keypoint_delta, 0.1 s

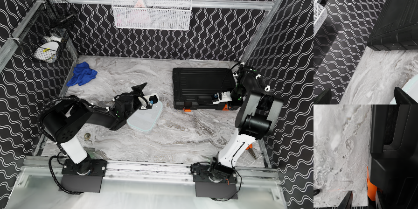R 392 772 481, 0 100 5, 0 -5 100, 32. L -36 707 521, 57 17 80, 41 79 -46, 84. Camera 855, 1 85 53, 100 -1 0

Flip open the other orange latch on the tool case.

R506515503500500504500500495 L536494503505500489540490475
